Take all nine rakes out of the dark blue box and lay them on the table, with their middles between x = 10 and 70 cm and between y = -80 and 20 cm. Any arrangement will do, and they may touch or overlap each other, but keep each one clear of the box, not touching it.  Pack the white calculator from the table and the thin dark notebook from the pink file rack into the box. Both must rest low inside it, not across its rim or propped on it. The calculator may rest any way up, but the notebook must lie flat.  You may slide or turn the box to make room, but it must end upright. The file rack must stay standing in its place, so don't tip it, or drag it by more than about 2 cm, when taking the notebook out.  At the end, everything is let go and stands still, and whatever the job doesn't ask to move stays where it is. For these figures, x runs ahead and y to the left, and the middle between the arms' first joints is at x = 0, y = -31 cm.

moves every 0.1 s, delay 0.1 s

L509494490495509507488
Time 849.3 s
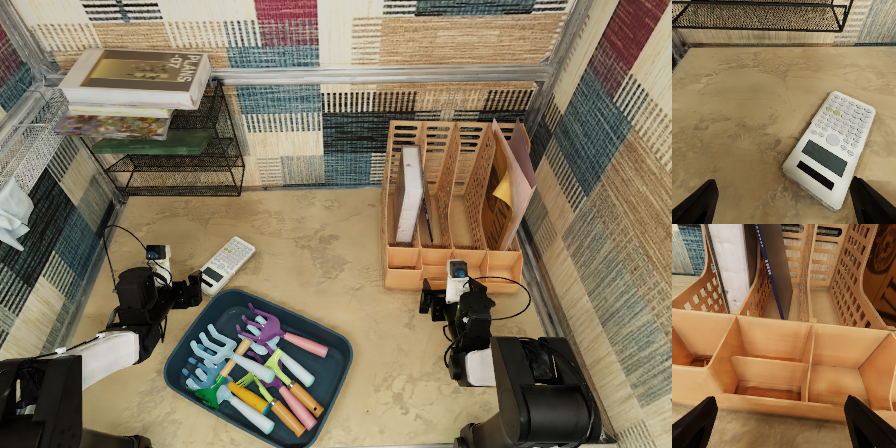C551 R563706374499538593600495503094 L408704375501547588600498500094

L518488480489519514488
L528481471485528521480
L534475468483535525486
L537484462480540526483
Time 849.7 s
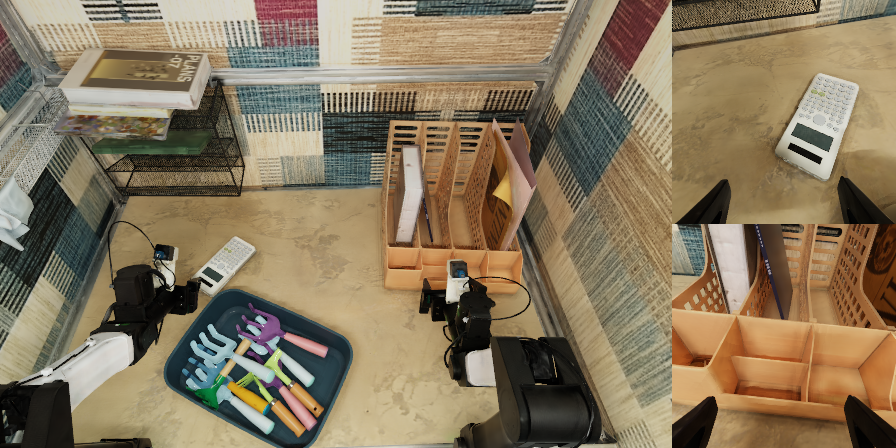C551 R563706374499538593600495503094 L412700370508555583598510484073

L537497454477543527490
L536504449477548526490
L537504447478553524495
L537501447480556522493
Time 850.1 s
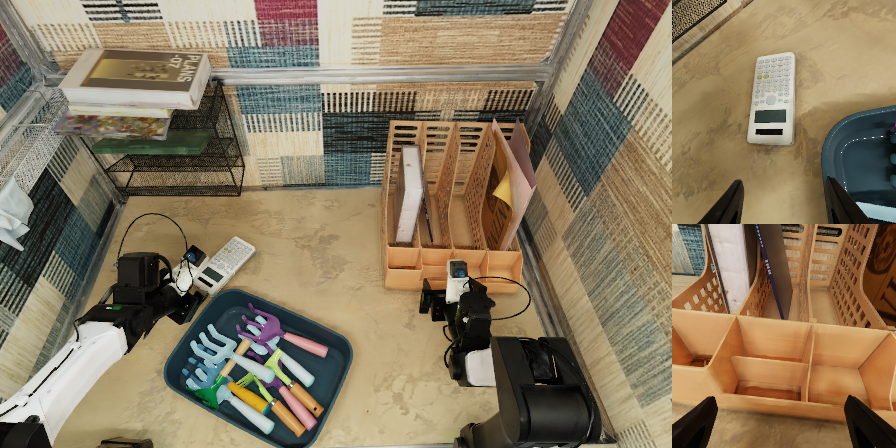C551 R563706374499538593600495503094 L423695359524576561573527438055

L538500447481558520495
L539504445480559519493
L537506443480559519500
L535505442480558519494
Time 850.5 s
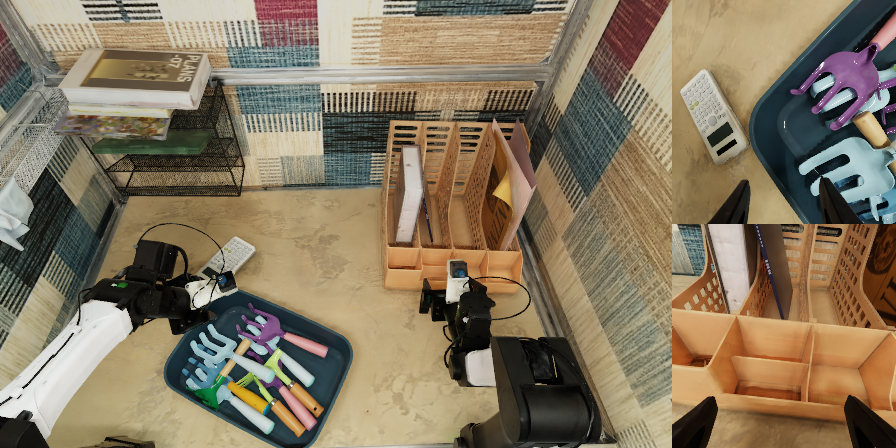C551 R563706374499538593600495503094 L434693350533588535529526408048

L533503442480558519500
L527501445481554519494
L522500448482551519495
L508499462487534514500
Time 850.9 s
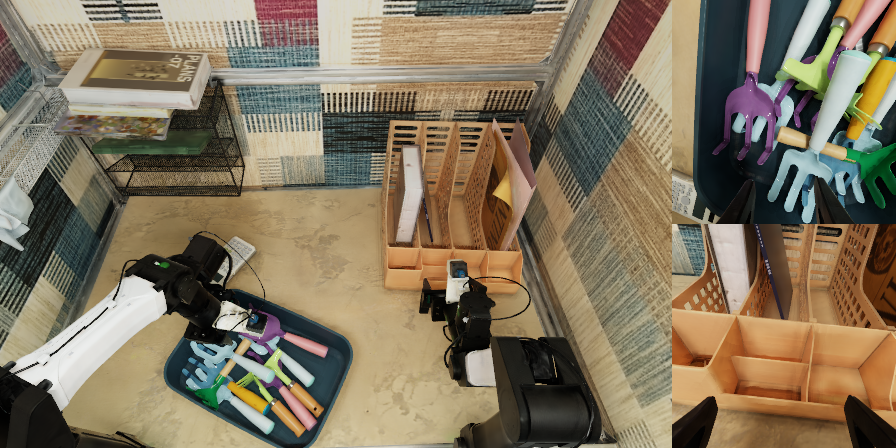C551 R563706374499538593600495503094 L449694335524597498463507408039

L498498475491519509500
L490497485494508505500
L492496490496504503500
L495496493497502502500
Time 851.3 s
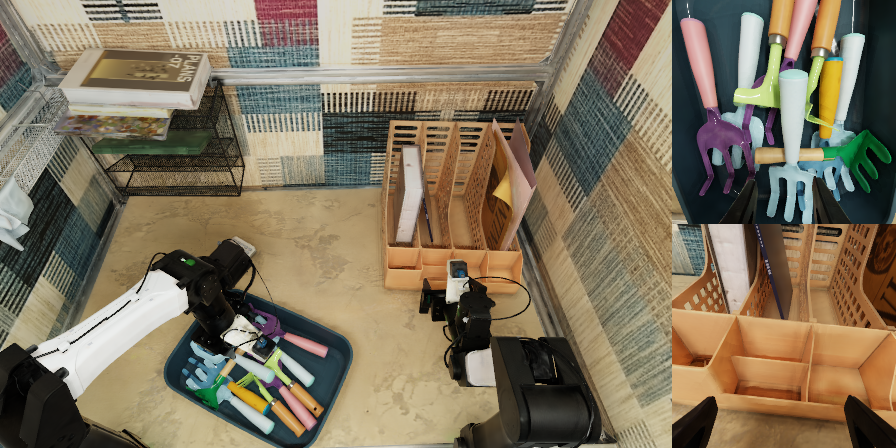C551 R563706374499538593600495503094 L451695331517598490448500415039

L496496494497501501500
L497496495
L498498497
L499499498
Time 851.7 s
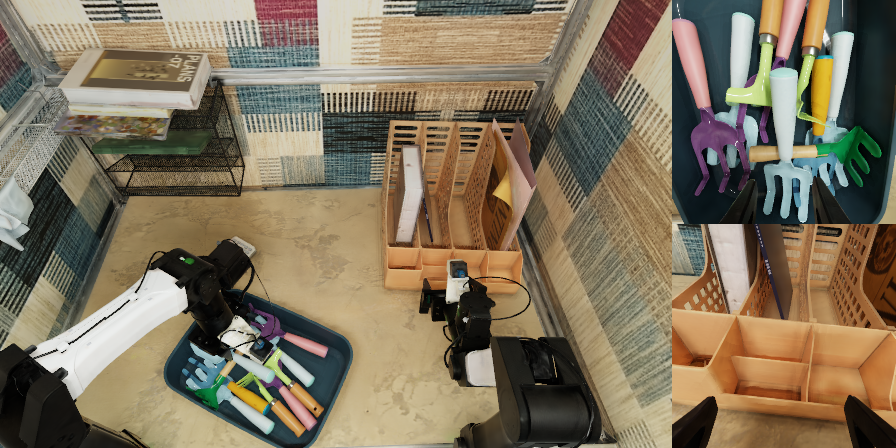C551 R563706374499538593600495503094 L450694330515598488447498415039

hold
hold
hold
hold
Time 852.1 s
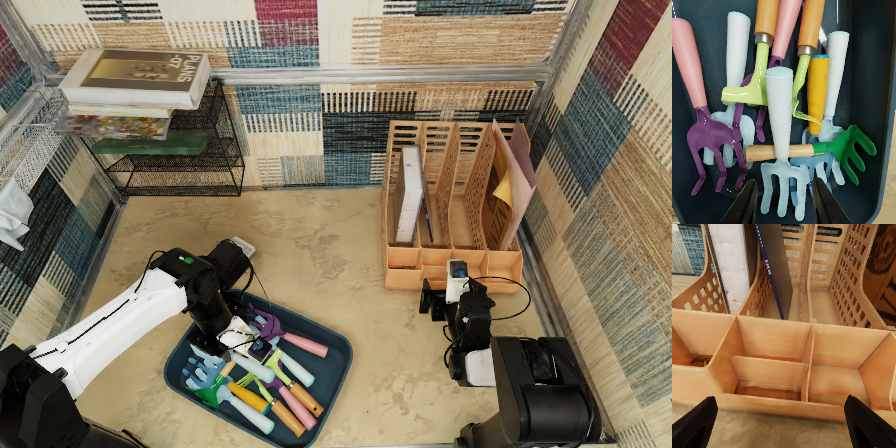C551 R563706374499538593600495503094 L449694329515598487447497415039

L500511501
L500522502500499500500
L499534502500498500494
L499541502500498500494
L502540503
L505536504
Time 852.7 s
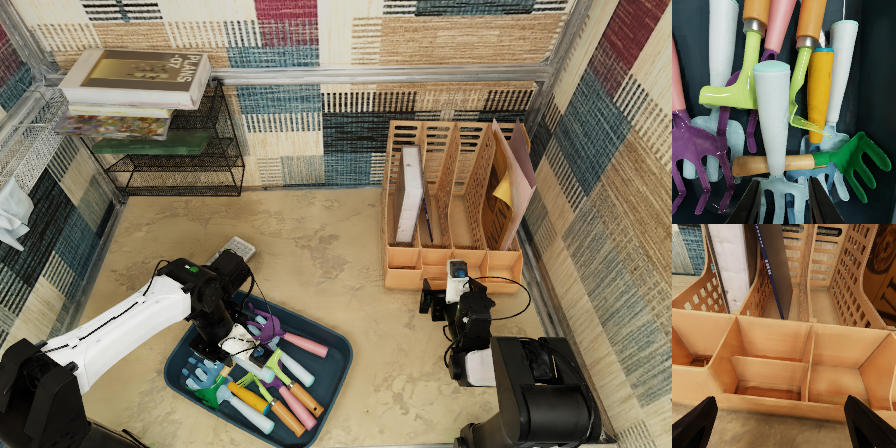C551 R563706374499538593600495503094 L448704329514598486448495415033

L507532504
L507530502
L506524501
L505519500
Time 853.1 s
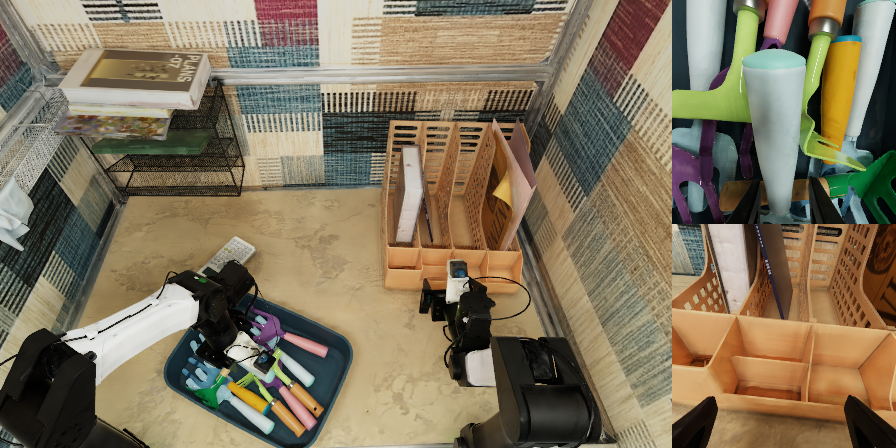C551 R563706374499538593600495503094 L448712330515598487448496415033

L504512500
L503509498
L502508497499498500468
L501508496498499500468
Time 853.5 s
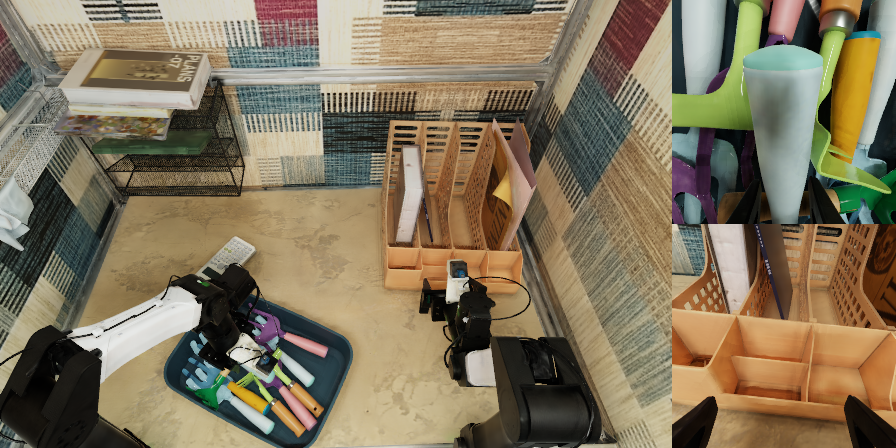C551 R563706374499538593600495503094 L449713330515598488448498414026

L501508495498499500483
L501508495498499500483
L501507495498499500483
L501493495
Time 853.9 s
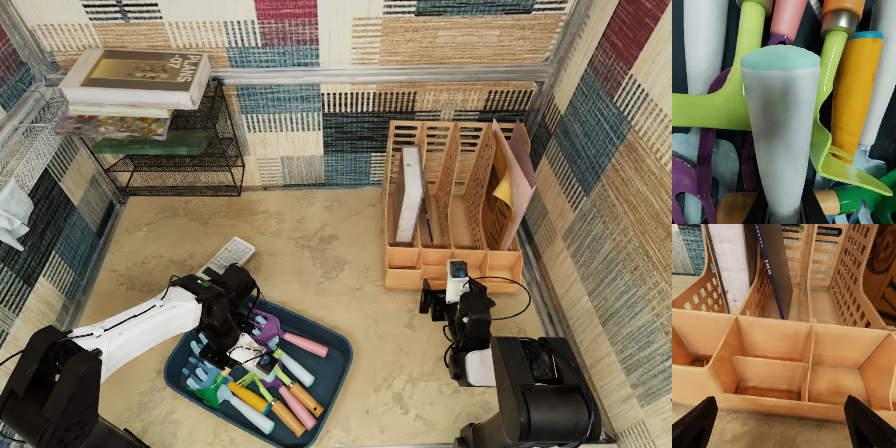C551 R563706374499538593600495503094 L449714330515598489449498414019

L501479495
L498461492
L497444491
L493438488
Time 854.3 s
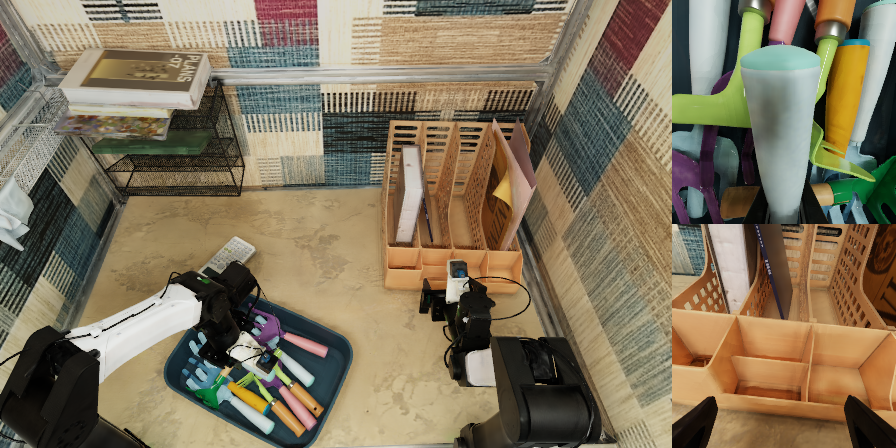C551 R563706374499538593600495503094 L449708330515598487449497414019

L489438482
L489458482
L491475485
L494487490
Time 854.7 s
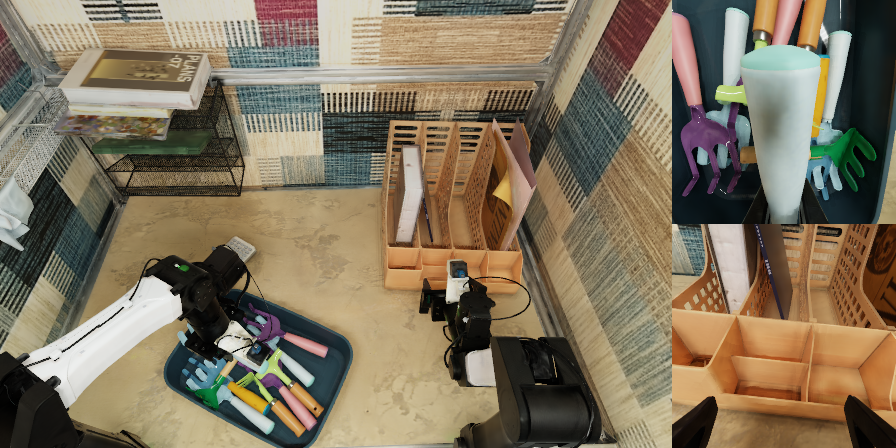C551 R563706374499538593600495503094 L448695327516598488449497414019

L497489495
L499489497
L500490499
L500492500
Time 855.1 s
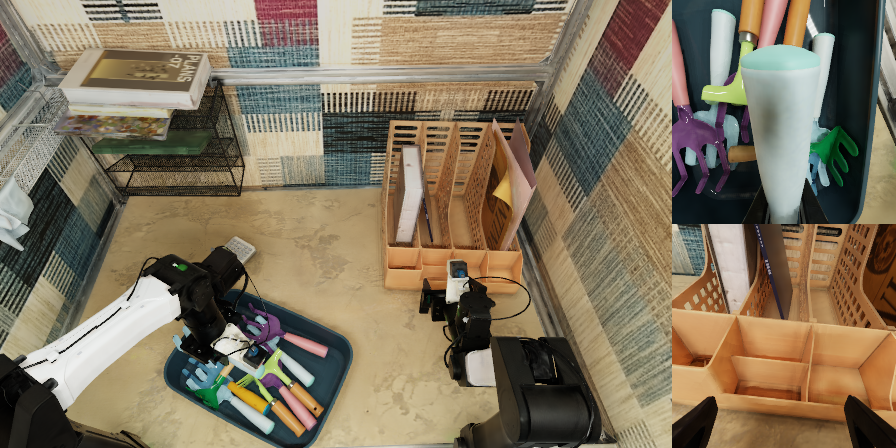C551 R563706374499538593600495503094 L447694325515598486449495414019

L500495501
L501498501
hold
hold
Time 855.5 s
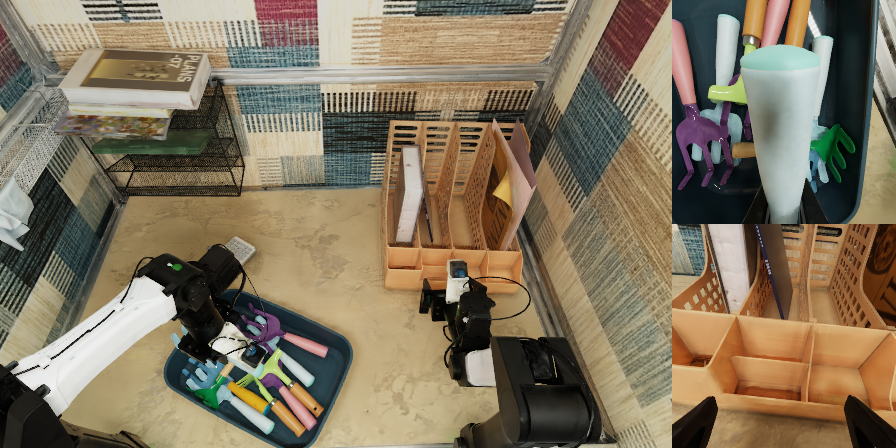C551 R563706374499538593600495503094 L447692325516598487449497414019

hold
L489501513501495501490
L477501525501490503490
L460501543501483505490
L449503553500480507490
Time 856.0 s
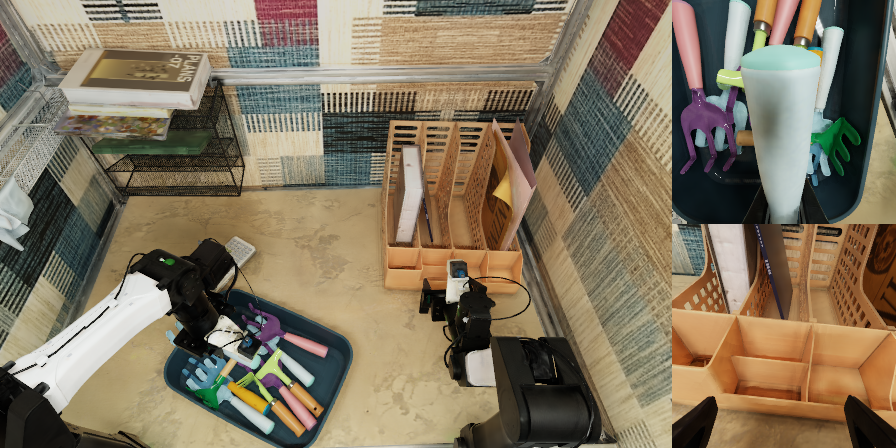C551 R563706374499538593600495503094 L443691330517598490456498410019

L442506558499478508490
L440507557499478509490
L440506555499478509490
L440506554498478510490
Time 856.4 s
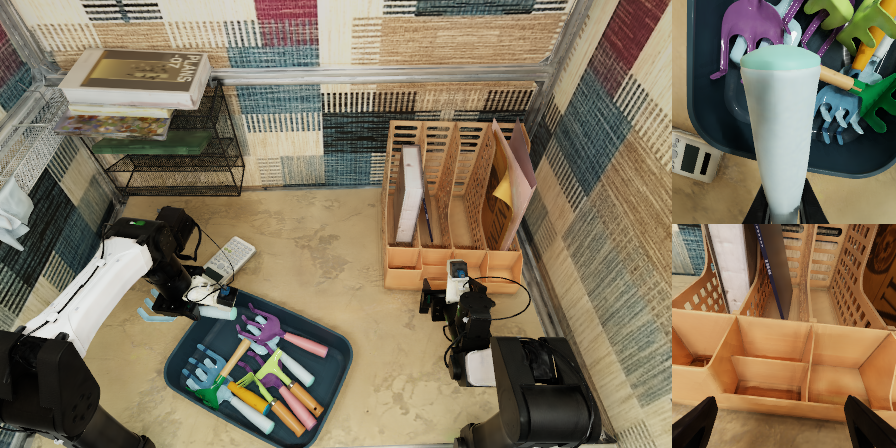C551 R563706374499538593600495503094 L426691349515599495482498402019

R488493495495495499488 L440507554497477510490
R476486490489490497488 L439509554497475510490
R455476483481481495472 L439516551496472510490
R440475478474474493478 L439522548496470510490
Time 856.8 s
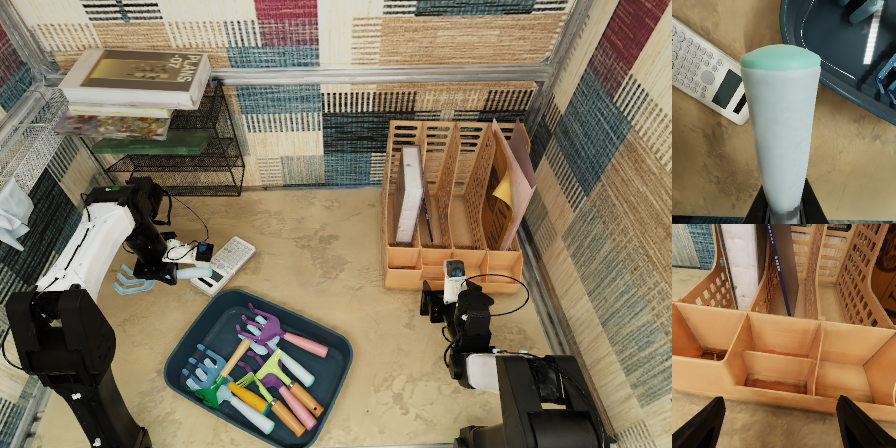C551 R560702372496542591600494508077 L407690370509600500507500400019

R430493468468473488484 L446539542495478507490
R428514457465474483495 L451554536495487505490
R431529451465476479493 L462565526495494504490
R438527453470479477495 L469569523496497504490
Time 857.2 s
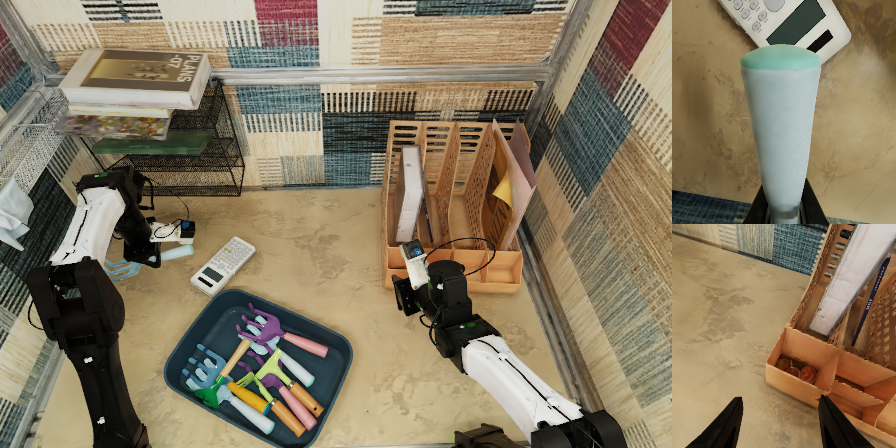C551 R531693364472563573589490543054 L390703384505600498529496404019

R442522458475481476494 L479559517499499504490
R443518461478482477500 L485550512500500504490
R444514463480482478494 L489536506501501503490
R444511466481482478495 L491528503500501503490
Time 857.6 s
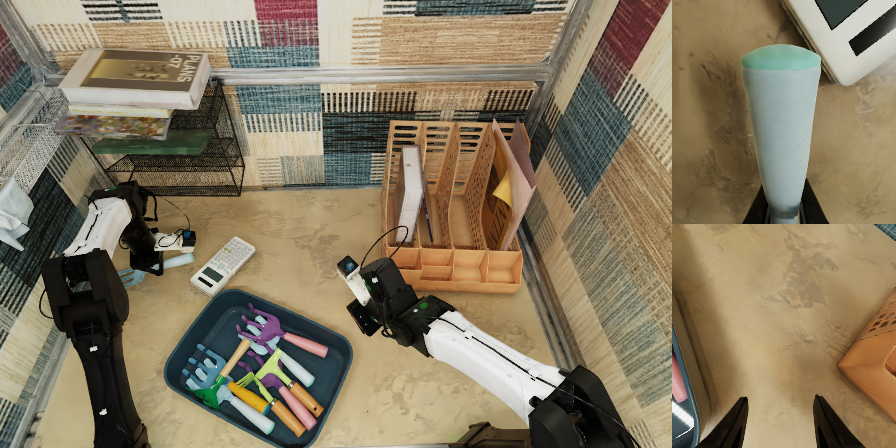C551 R510697353472581551574485565048 L387716389504600498530497405019

R444509466482482479493 L492522501499500503523
R444509465482482479500 L492519499498500503523
R454508467483485481500 L493518497497500502519
R464508470485487483500 L493518495496500502500
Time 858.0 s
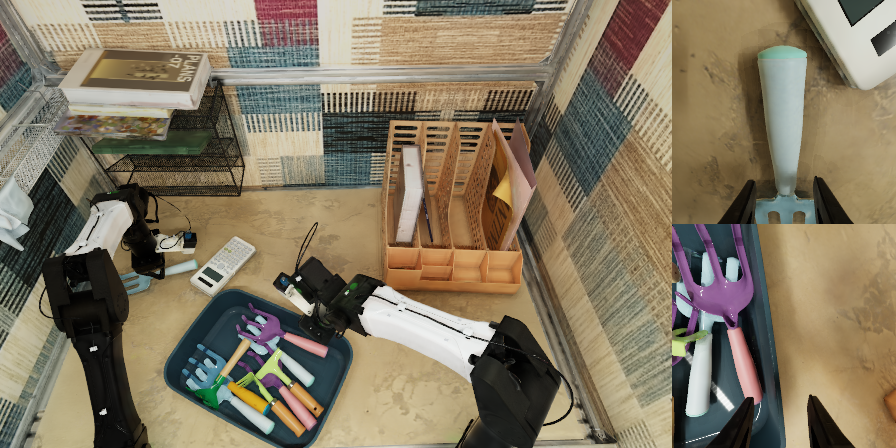C551 R487699344478593531554485583040 L387718390504600500529499404040

R486506478489493487500 L493506495496500502500
R501504484492497491500 L493494495497500502500
R509503489494499494500 L494472496498500503500
R507501493496499496500 L495453497500500503500
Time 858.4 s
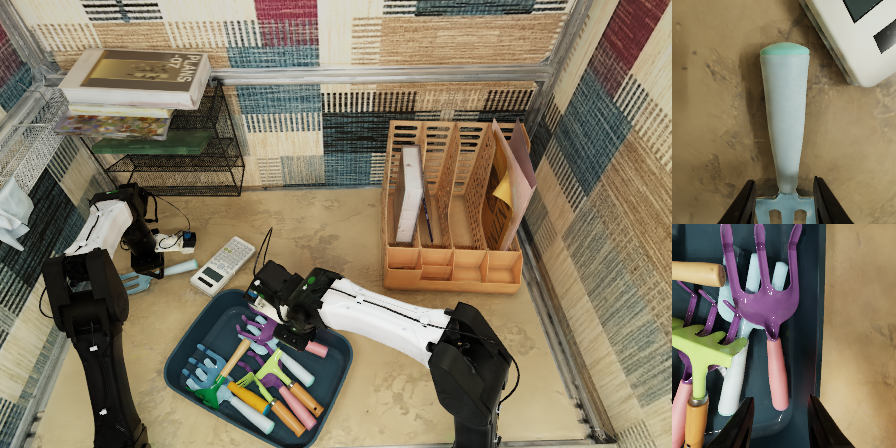C551 R481701338487597521545486588040 L386715390503600500529499404040

R503499495497499498500 L495450495
R502499496 L497456491
R501499497 L498475487496500501500
L498493487494500501500
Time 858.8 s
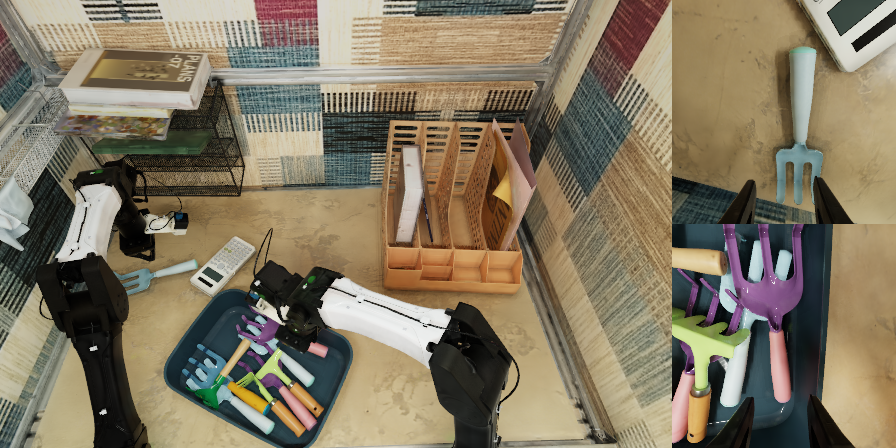C551 R482701337489597519545488589040 L386698393502600507529506405040

L498508486493500501500
L497507490494500501500
L496507493496500501500
L496505495497500502500
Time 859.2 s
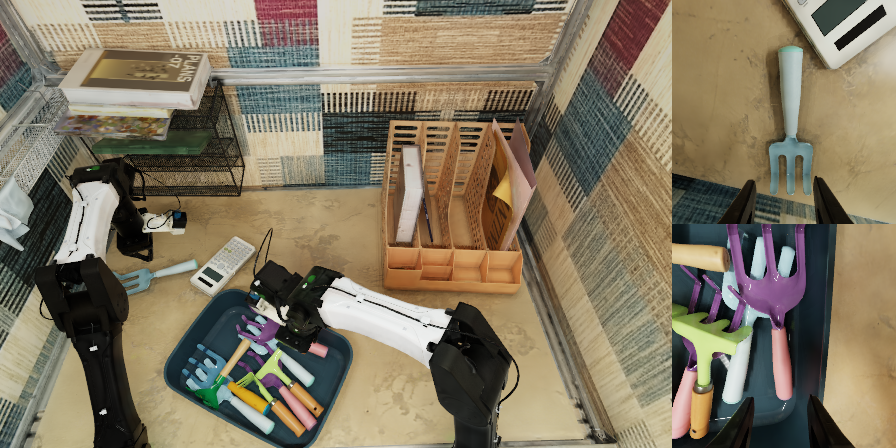C551 R482701337489598519544488589040 L386698390502600503529502404040

L496505497
L497505497
L498504498
L499503499
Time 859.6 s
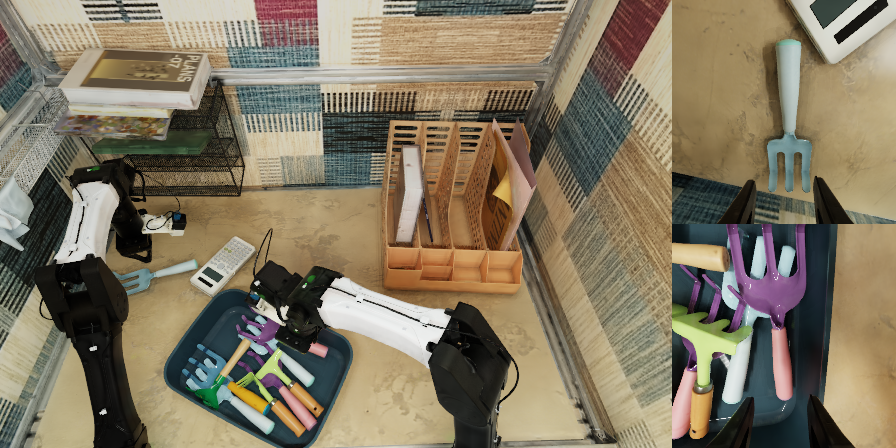C551 R482701337489598518544488589040 L385699390501600501529501404040

hold
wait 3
R499515501505496501493
R498530502510492502493
R498544501514489502492
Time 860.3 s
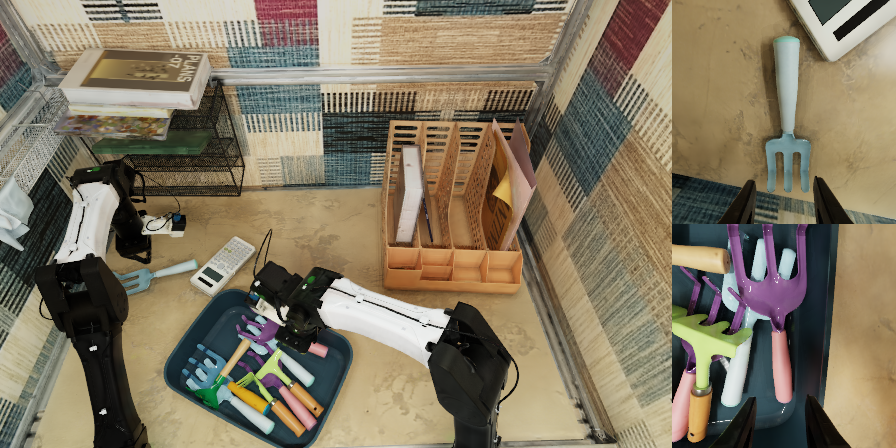C551 R482704337489597519543487589035 L385699389500600501529501404040

R494541503517487504495
R485525511516490507500
R481514518513494509500
R483516519508497507500
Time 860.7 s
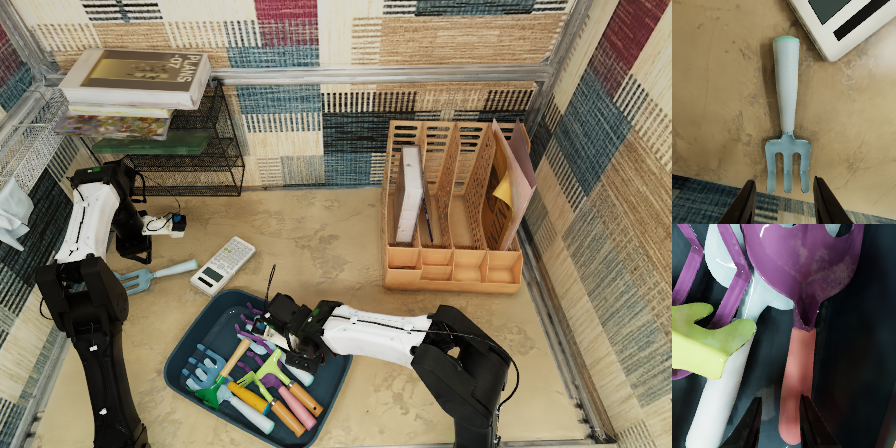C551 R482718337486595528532477592029 L385700389501600501529500404040

R488525515504499503500
R494527509
R499524504
R501512502
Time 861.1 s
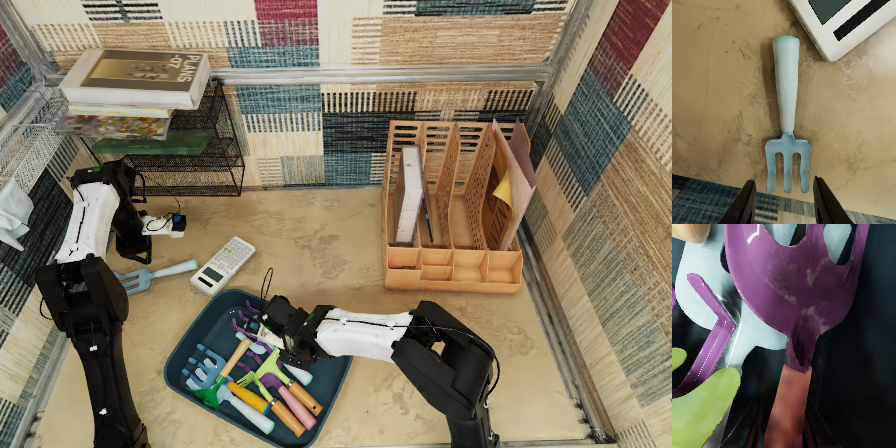C551 R478724341483593532531474592029 L385700389501600501529500404040

R503511501
R505511500500501500471
R505511499499501500471
R506510498499500499479
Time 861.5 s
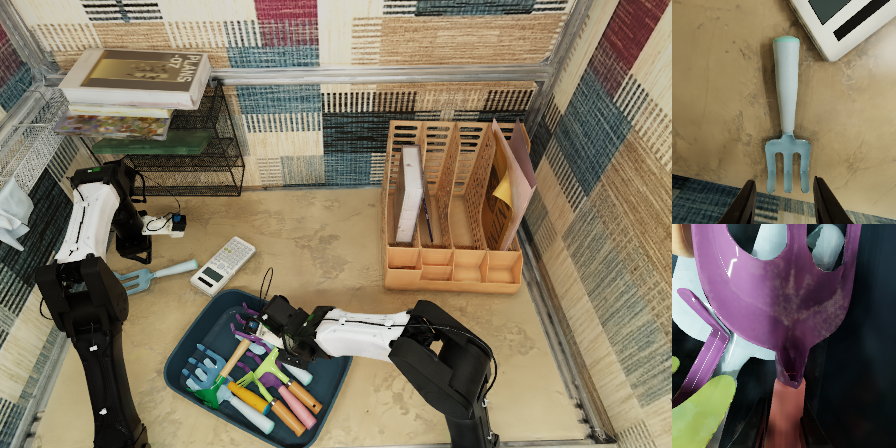C551 R477724341482593533531474591022 L385700389501600501529501404040

R506510498499500499479
R506510498499500499479
R507498498
R507486497
R508471497
R509456496
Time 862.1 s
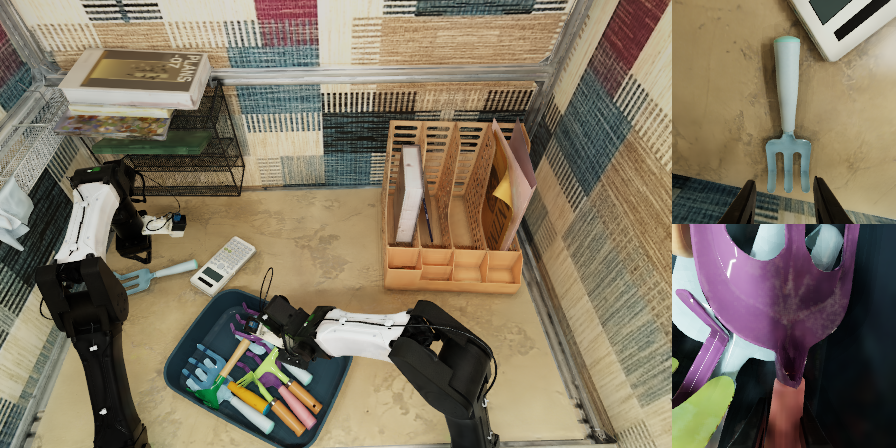C551 R477724341482593533531474591022 L385700390500600501529501404040

R510436494
R511421492
R512424491
R514435490
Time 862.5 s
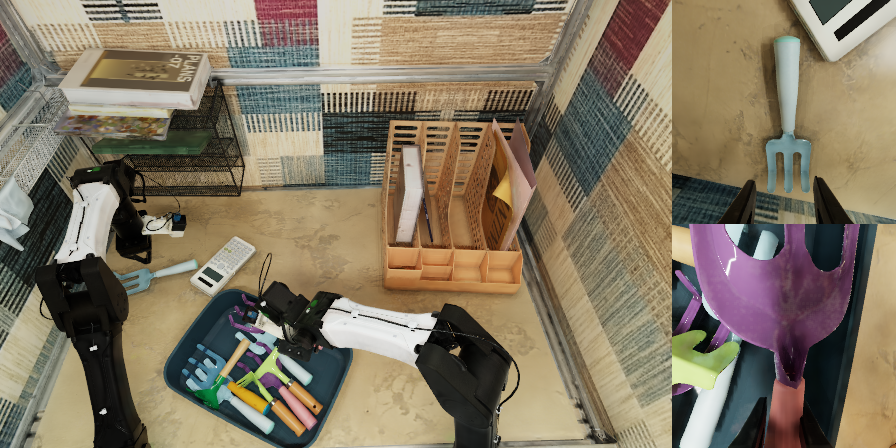C551 R479708340482593532531474592022 L385700390500600501529501404040

R514461491
R513480492
R509489494
R505488497
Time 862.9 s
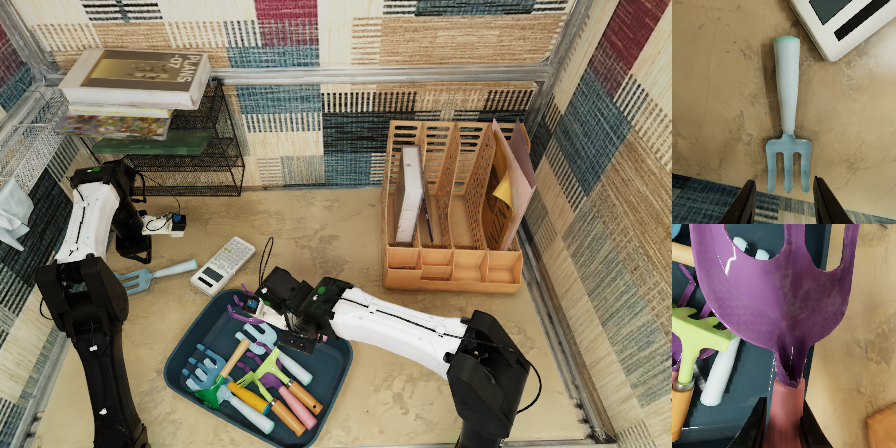C551 R482699339484594531531475592022 L385700390500600501529501404040

R502486499
R501486499
R500486500502501503490
R499487501502501503490
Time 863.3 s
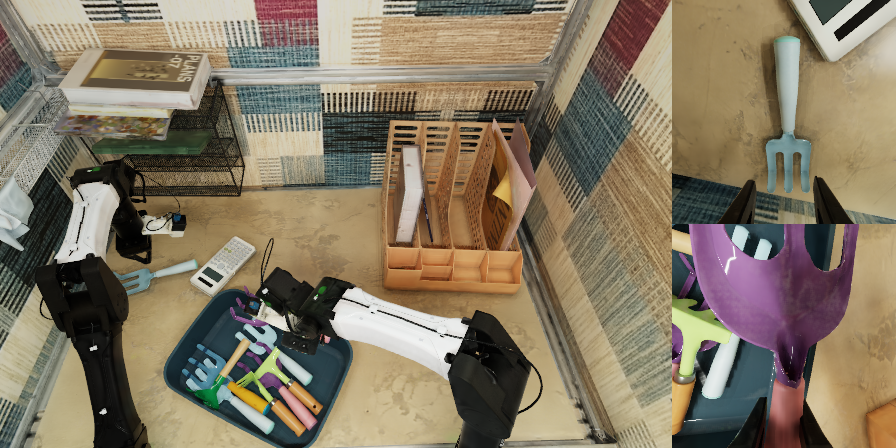C551 R483698338485594531530475592022 L385700390500600501529501404040

R499491501
R499497500
hold
hold
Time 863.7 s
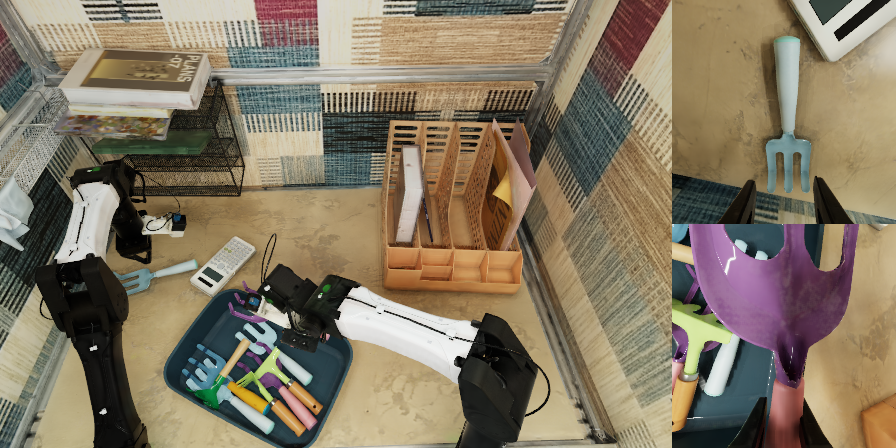C551 R482695338482593532531474591022 L385700390500600501529501404040

hold
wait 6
R516500504499501498490
R531499507499503498490
R556499512498505496490
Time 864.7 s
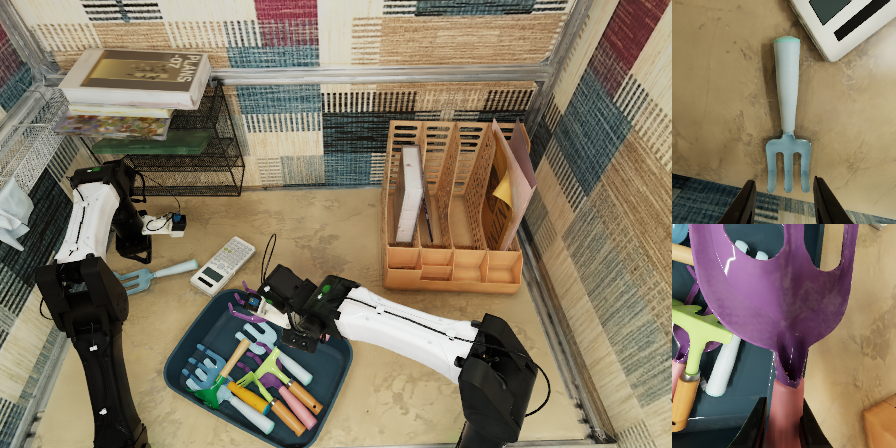C551 R484695338482593532532475591022 L385700390501600501529501404040

R575498516498506495490
R582508518498506494490 L510494489501495499500
R580520515497504493490 L521488477502489499500
R568543511497500494490 L537479459504482498500
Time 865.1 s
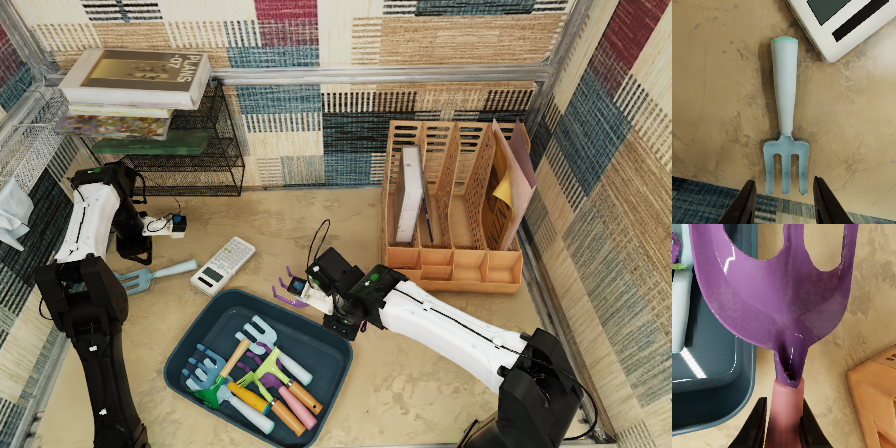C551 R510695344490594533542474587022 L386702385502600496533496406040

R555558510498497496490 L548463454510476499500
R537564510500495499490 L555463453513473498500
R524560513502494502490 L555472453513472497500
R508546515505494504490 L553489451510471496500
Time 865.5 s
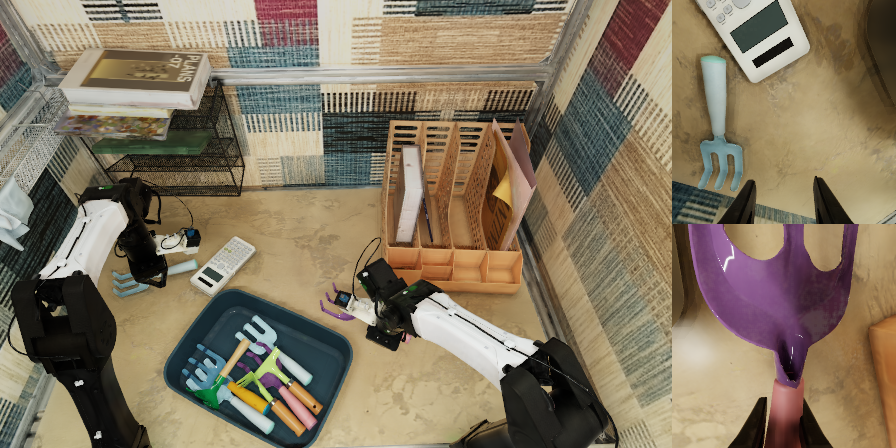C551 R527713344497596527543477587022 L401694368503600499548498412040

R500539515505495504490 L553498450508471495500
R495527512504495503490 L553501450508471494500
R495517510503496503490 L554499450509471494500
R497510507502497502519 L553499450509470494500
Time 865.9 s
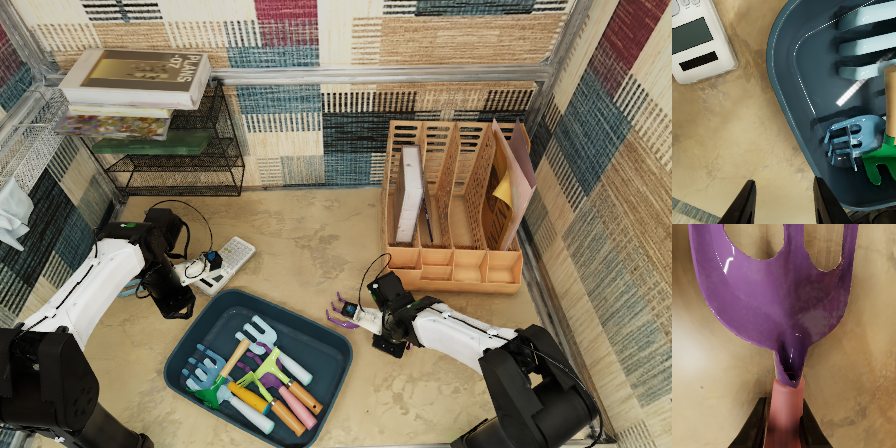C551 R528724346494595530541475588022 L422694344506600504567499426040

R499508504501498501519 L553501450508470493500
R501510501499499500516 L545504457507471494500
R503511498 L537506464506472495500
R504499497497499499500 L519504483506477497500
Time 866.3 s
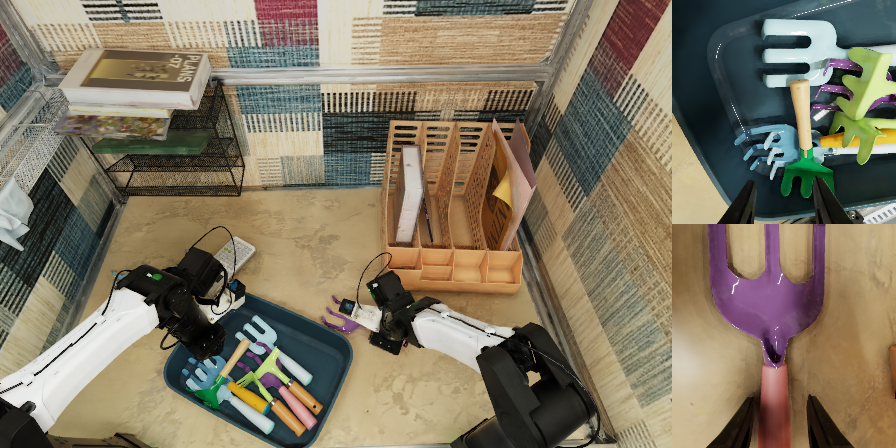C551 R527723349491594533540473587039 L438695327510599508578497438040

R504487496497499499500 L506502498505483498500
R504466496497499499500 L497500507506488499500
R502444499 L495499508506492500500
R502440499 L495500507505495501500
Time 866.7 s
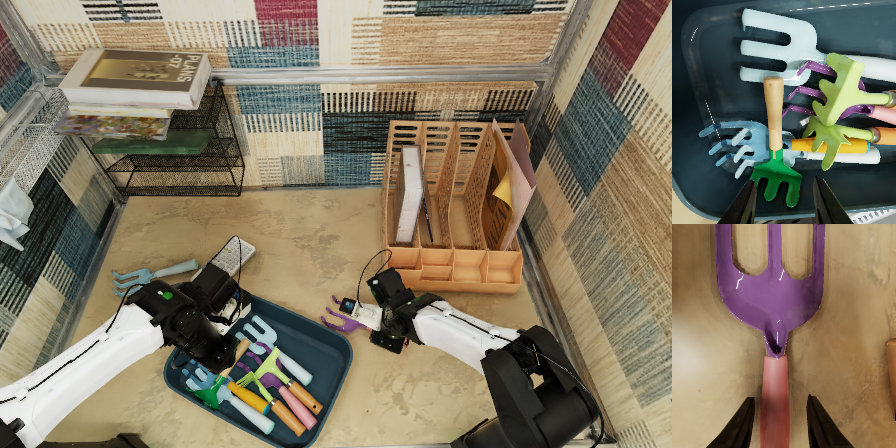C551 R527716349491594532540473588039 L443696323511599510586495449040

R505451494497500499500 L495500506505496501500
R508478488494500497500 L496499505504497501500
R509495487493499496500 L497499503503498500500
R507502489494499497500 L498499502
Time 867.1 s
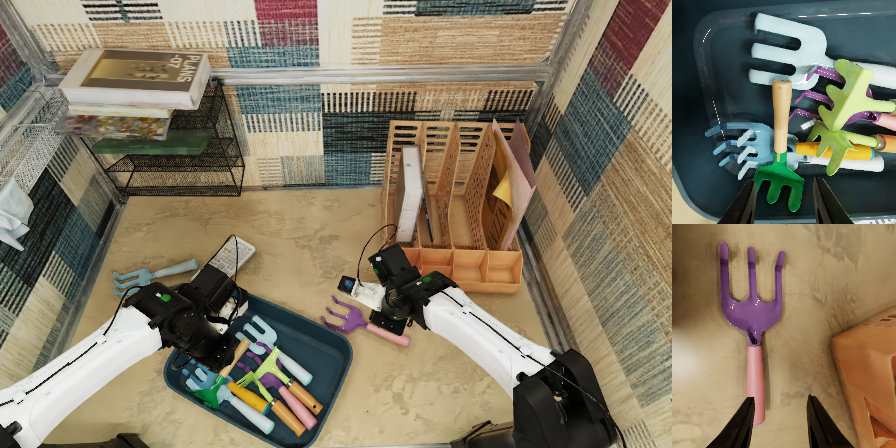C551 R527703350490594534540472587039 L442696324510599513587498452040

R505500494497499498500
R503498497
R502498499
R502497499
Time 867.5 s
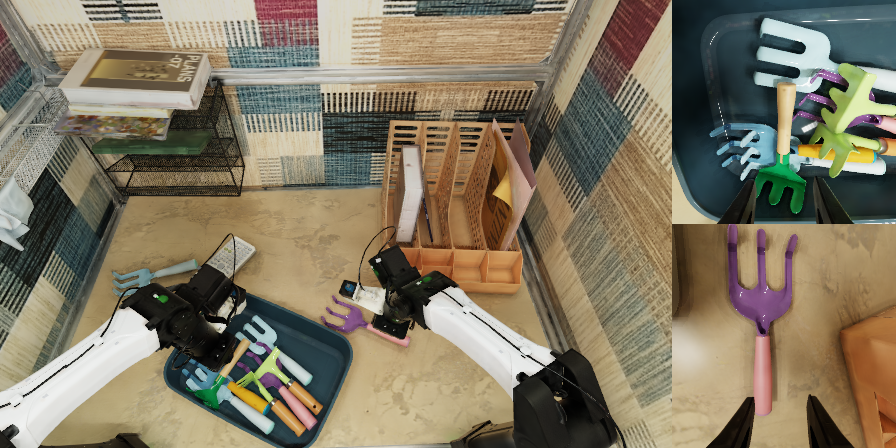C551 R528704348492595531539475588039 L441696325510598515588498452040

R501497501
R500497501
R499497501
R499498501
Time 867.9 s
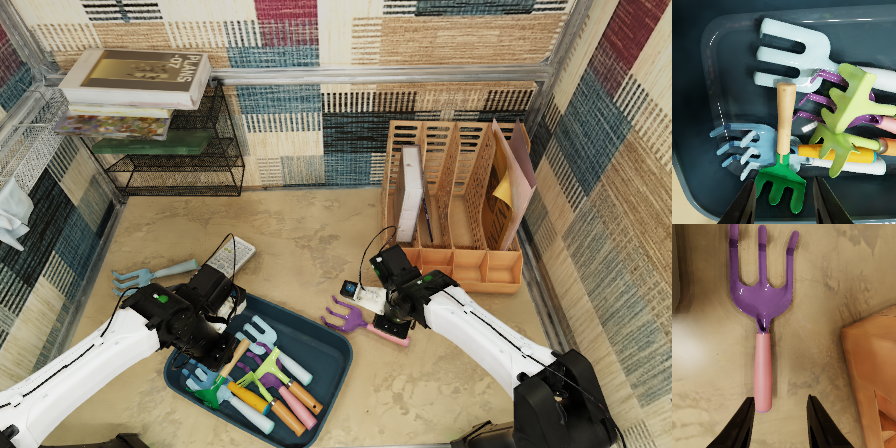C551 R528704348493595530539475589039 L441696325510598515588498452040

hold
hold
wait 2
L501511501500502500494
L502523502500503500494
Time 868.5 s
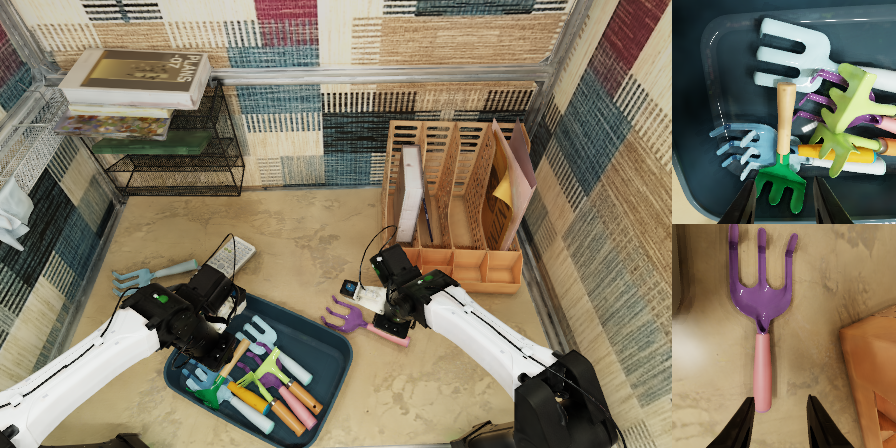C551 R528703348492595530539475589039 L441697324510598515588498452038

L503533504500504500492
L505536508501504500495
L507534512502503499500
L508530513503503498500
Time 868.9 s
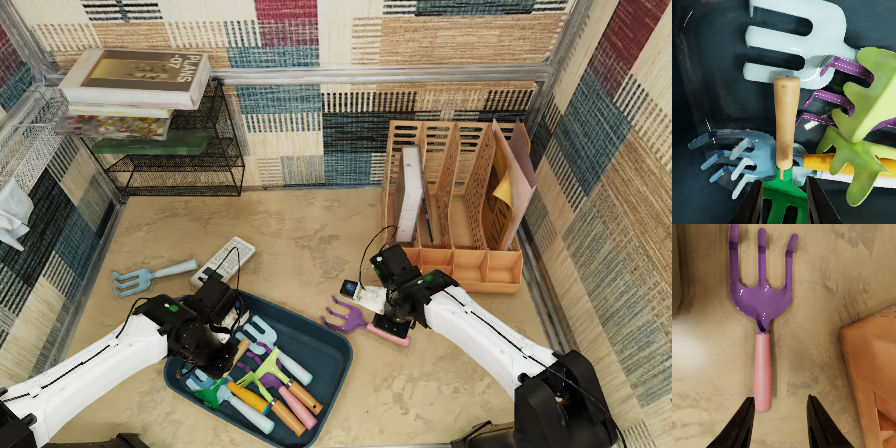C551 R528703348492595530539475589039 L440707323508599512587499450031

L508526514504502498500
L508524513503502498500
L507518511503501498500
L506513509502501498500
